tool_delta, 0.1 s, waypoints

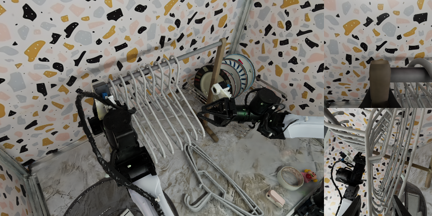R 142 551 444, -99 -10 -3, -10 97 24, 46. L -172 454 409, -50 1 86, 86 1 50, 17. Camera 870, 1 77 64, 100 -1 0

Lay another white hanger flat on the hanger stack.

R503483502505499498501 L500500501500499499483
